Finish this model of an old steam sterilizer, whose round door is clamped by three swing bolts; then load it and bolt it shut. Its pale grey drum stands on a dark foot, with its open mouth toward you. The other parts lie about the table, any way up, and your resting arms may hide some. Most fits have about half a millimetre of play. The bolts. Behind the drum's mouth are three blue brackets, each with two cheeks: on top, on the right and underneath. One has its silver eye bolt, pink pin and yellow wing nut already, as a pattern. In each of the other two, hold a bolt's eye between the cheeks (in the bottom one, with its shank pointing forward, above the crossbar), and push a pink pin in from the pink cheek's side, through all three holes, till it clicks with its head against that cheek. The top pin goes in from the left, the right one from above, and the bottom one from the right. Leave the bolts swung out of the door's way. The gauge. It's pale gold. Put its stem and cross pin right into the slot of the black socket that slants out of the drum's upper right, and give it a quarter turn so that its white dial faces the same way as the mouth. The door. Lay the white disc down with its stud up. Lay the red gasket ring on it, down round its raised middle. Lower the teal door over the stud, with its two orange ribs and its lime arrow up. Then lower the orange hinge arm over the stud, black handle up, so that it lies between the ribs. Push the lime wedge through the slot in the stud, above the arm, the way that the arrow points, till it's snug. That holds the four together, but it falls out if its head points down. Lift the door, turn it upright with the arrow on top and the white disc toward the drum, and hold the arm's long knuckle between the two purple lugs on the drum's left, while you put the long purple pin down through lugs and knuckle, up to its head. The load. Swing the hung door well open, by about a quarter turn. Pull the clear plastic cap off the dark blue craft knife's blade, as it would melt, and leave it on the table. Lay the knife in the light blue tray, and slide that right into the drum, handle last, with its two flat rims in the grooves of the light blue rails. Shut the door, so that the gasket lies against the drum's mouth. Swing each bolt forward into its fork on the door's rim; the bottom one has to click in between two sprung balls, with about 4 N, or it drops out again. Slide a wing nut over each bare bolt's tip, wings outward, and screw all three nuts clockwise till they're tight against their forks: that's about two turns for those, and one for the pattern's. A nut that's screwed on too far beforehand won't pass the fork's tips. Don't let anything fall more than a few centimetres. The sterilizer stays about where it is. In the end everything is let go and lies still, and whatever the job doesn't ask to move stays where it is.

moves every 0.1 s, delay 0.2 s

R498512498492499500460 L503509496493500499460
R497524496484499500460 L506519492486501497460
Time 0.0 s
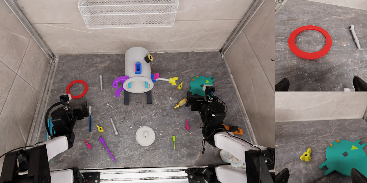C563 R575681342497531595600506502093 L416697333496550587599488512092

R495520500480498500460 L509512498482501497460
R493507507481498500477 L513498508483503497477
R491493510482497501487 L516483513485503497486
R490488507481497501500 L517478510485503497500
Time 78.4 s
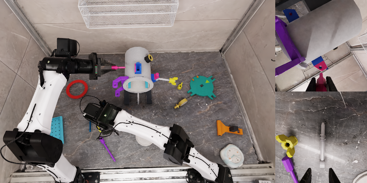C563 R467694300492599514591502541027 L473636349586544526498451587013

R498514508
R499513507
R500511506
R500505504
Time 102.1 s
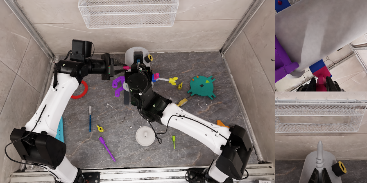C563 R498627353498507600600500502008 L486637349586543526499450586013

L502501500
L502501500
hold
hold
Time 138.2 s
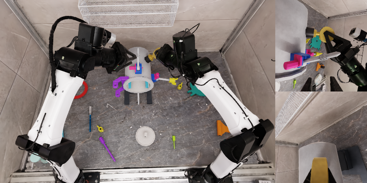C563 R519638369458557571570570486018 L494620346572557540559420510024

R508512492481516498490
R505507495484515499490
R503503498488513500490
R502502499492510501490
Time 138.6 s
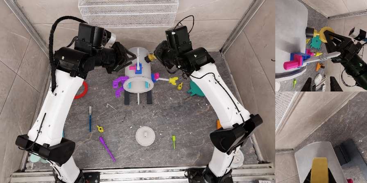C563 R519638369469568567567565465018 L494620346572557540559420510024

R501500501496507502490
R501500501498504502490
hold
hold
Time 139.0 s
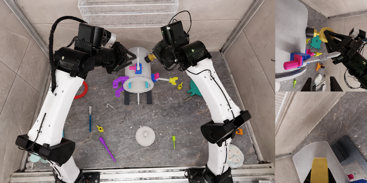C563 R519638369474573564564562454018 L494620346572557540559420510024

R500498502
R500498502
R500498502
hold
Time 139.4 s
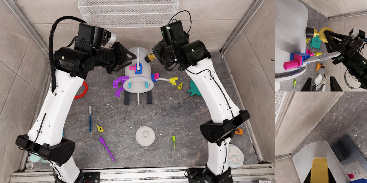C563 R519638369475573563563562453018 L494620346572557540559420510024

hold
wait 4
R500499501500500500540 L500500500500500500510
R500499501501500500540 L500500500500500500510
R502495504502501500527 L500500500500500500506
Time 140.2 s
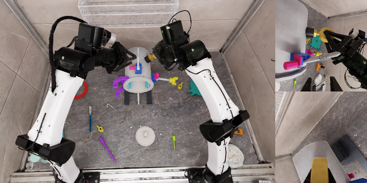C563 R519638368474574562563562453024 L494620346572557540559420510026

R513481511508505501500
R517474514510506501500
R515476513510506501500
R511477510509504501500
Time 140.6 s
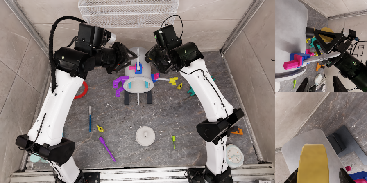C563 R515644365472579555566558451058 L494620346572557540559420510033

R508478499506502501500 L496500496498501500500
R507481489502501500500 L492501491496501501500
R507476482501499500500 L482496491496499502500
R506474478501498501500 L473490494498496502500
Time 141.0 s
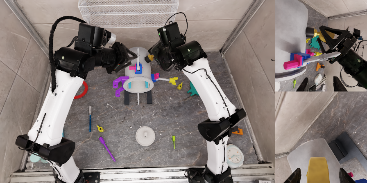C563 R518641368474575561564560452058 L493620346572557540559420510033

R506474477501495501500 L467495503497492503500
R506473476502493501500 L465507511495489504500
R503482480500493501500 L474510509495491504500
R501486483500491501500 L476518512493489504500
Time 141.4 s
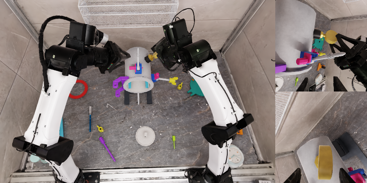C563 R520632364472572564562564455058 L486619346569560541559421517033

R498490484501489501500 L477527515490488505500
R497488484502487501500 L475535518488487505500
R497483486505485502500 L471541521486485506500
R496477491509483503500 L470548522485484506500
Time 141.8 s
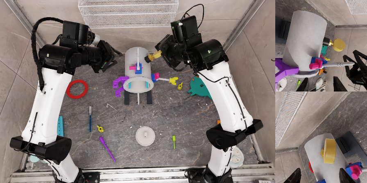C563 R522625360468569565563567461058 L479622349563564545559424525033

R496479494510482503500 L470549521484484506500
R496489500510481501500 L469548518485484506500
R496496504510481501500 L468545518486484506500
R496502507510482500500 L468545515486485506500
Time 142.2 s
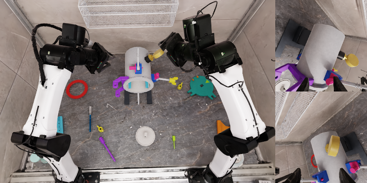C563 R524618358459563566565571473058 L470632355553571545558430542033

R495503507510482500500 L467545515486485506500
R494500507511483500500 L466547513485484506500
R495498505512483500500 L466547511485484506500
R496497503512484500500 L465547508485484506500
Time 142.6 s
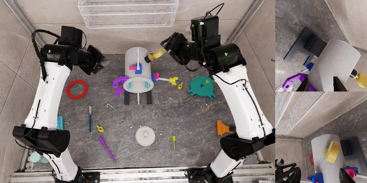C563 R526620361451559565568572486058 L461642359544578544554438557033

R496496502512484501500 L464547505485484506500
R495495502512485501500 L465546504485484506500
R495495501512485501500 L464546502485484507500
R495496500512485501500 L463547501485484507500
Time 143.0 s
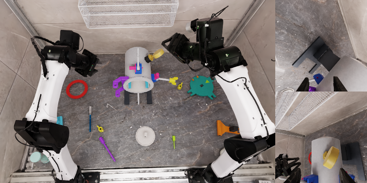C563 R527621363445553564569572500058 L451652361534585541547447571033

R496496499512485501500 L463547499485485507500
R497495498514485500500 L462547497485484506500
R497494498515485500500 L462546495485484506500
R497493497515484500500 L463545493485484506500
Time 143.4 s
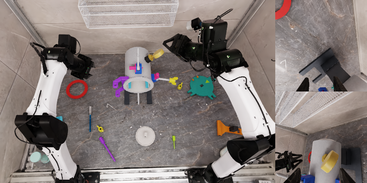C563 R529622365439548563569572512058 L441663362525590535538457582033

R498494496517484500500 L463545491485484507500
R499496494518483499500 L462545489484484507500
R500498493518483499500 L463544487484485507500
R501496492519483499500 L462544484484485507500
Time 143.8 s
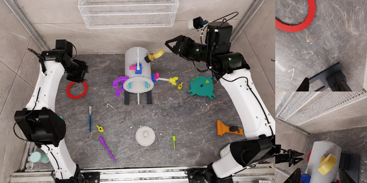C563 R531622366433540562567569527058 L431673360517594528528468591033

R502497491520484498500 L462545480483484507500
R502498489519484498500 L464543479483485507500
R502498489521484497500 L465543477483485507500
R502499490522485497500 L465544474483485506500
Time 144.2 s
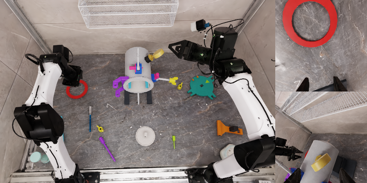C563 R534624365427533560565563543058 L420682358509598520516479596033

R501500491520486497500 L470539474484487505500
R493502494521486497500 L475533477486489504500
R487505497523485496500 L480528480487491504500
R480510498522484496500 L488522483489494503500
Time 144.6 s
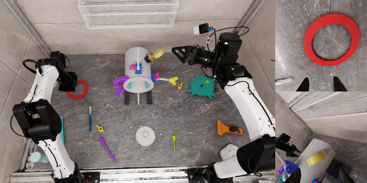C563 R537626364423525559562552559058 L411691353504599510504490599033

R478513501520484496500 L492519485490496502500
R482512501514487497500 L495516486491497502500
R480519501511488497500 L496514486492497502500
R480524500509489497500 L496514486492498502500
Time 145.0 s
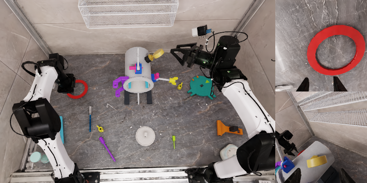C563 R535625365418516556557537573058 L408694352502600508500492600033

R482522500506490498500 L496514486492498502500
R483523500506490498500 L497511488493498501500
R484522499505491498500 L498508490494499501500
R485522498504491498500 L498504492496499500500
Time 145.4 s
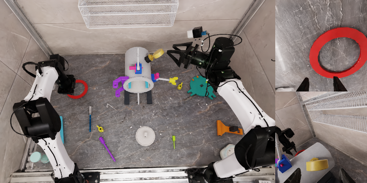C563 R532627366416512552554527580058 L408696351501600505499495600033

R485523498503492498500 L499501495
R486525498502492498500 L500500498
R486526498501492498500
R487527498499492499500
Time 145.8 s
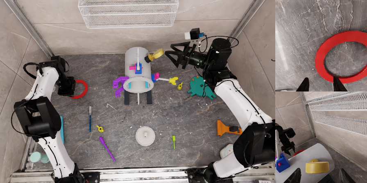C563 R530628366414509550551521583058 L407698349501600501497499600033

R487526497499493499500
R489524497498494499500
R490522497497494499500
R491520497497494499500
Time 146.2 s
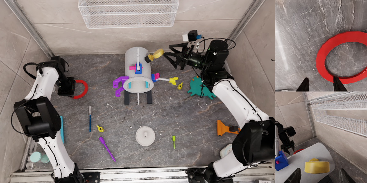C563 R529630366413508549549518585058 L407698348501600500497500600033

R491521497496494499500
R491520498496495499500
R492520498496495499500
R493518498496496499500
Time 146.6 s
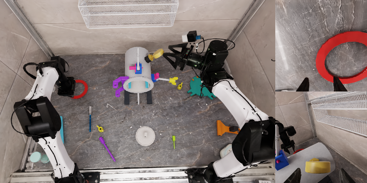C563 R528630366413508548549517586058 L407698348501600500497500600034

R496513497497497500500
R498506497
R499502499
hold
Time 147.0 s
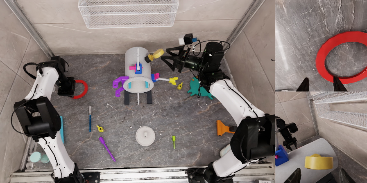C563 R526635366411510545546520587058 L407698348501600500497500600033

hold
hold
R495500504501502501509 L501508504502500500500
R492500507501503502509 L502515506503499501500
R492500508501504502505 L502518507503499501500
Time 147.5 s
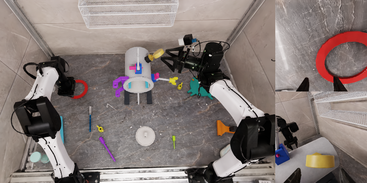C563 R526636365411510544545520587060 L407698348501600500497500600033

R493501509500504502500 L501518505
R495501510500504502500 L501515504502499501500
R495500509500504501500 L502516501
R495499509499503501500 L502514501499500500500
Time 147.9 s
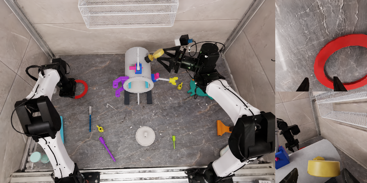C563 R522636366410509543544519588066 L407702349500600502496498600034

R496497508500503501500 L502513501
R498494508501503501500 L502511501
R498491508501503501500 L502510500
R496488509502503501500 L502511499499500500500
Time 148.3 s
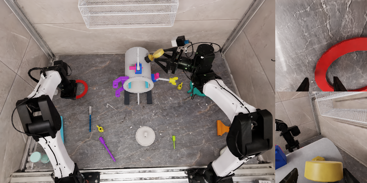C563 R520639366410509543544521587066 L407706348501600501496499600034

R496487509502503501500 L502510498
R498488508502503501500 L502508500
R501490507502503501500 L502507499
R503490507501503501500 L502506499
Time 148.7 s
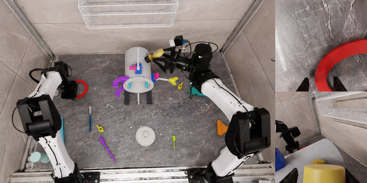C563 R518639367410509543544521588066 L407707348501600501496499600034

R503490506501503501500 L502506499
R503490506501503501500 L502505500
R503491505501503501500 L502505500
R502495504 L502505499
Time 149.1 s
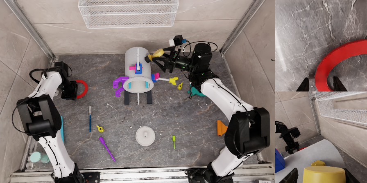C563 R518638368410509543544520587066 L407708348501600501496499600034

R502498502 L502504499
R501498501 L501502500
hold
hold
